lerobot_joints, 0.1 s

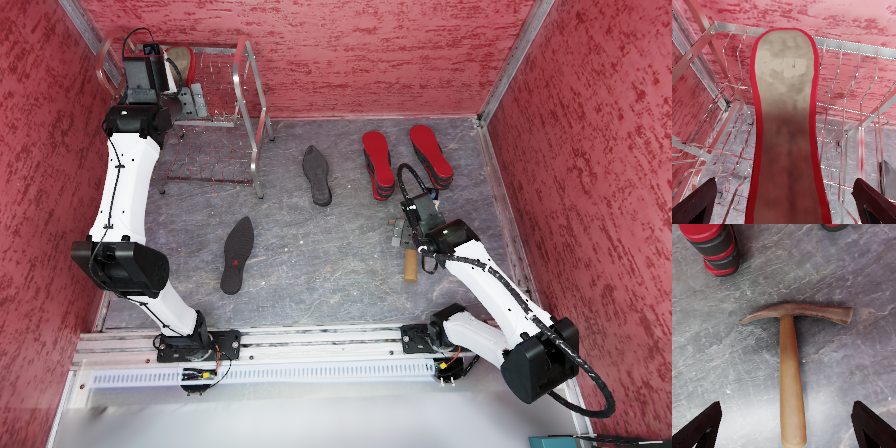R joints 24 59 45 -51 16 32, 236 -256 134, 49 -10 -87, -21 -98 -1, 94. L joints -3 100 112 -46 -9 -6, 494 313 353, 82 13 -56, 16 -99 0, 94. Camera -148 -24 955, 46 -2 -89, -4 -100 1
{"right_j1.pos": 24.0, "right_j2.pos": 59.0, "right_j3.pos": 45.0, "right_j4.pos": -51.3, "right_j5.pos": 15.9, "right_j6.pos": 32.5, "right_grip.pos": 99, "left_j1.pos": -3.0, "left_j2.pos": 99.9, "left_j3.pos": 111.5, "left_j4.pos": -46.0, "left_j5.pos": -9.0, "left_j6.pos": -6.0, "left_grip.pos": 99}

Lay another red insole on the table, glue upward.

{"right_j1.pos": 24.6, "right_j2.pos": 58.4, "right_j3.pos": 44.6, "right_j4.pos": -52.8, "right_j5.pos": 16.3, "right_j6.pos": 33.0, "right_grip.pos": 100, "left_j1.pos": -3.0, "left_j2.pos": 99.9, "left_j3.pos": 111.5, "left_j4.pos": -46.0, "left_j5.pos": -9.0, "left_j6.pos": -6.0, "left_grip.pos": 100}
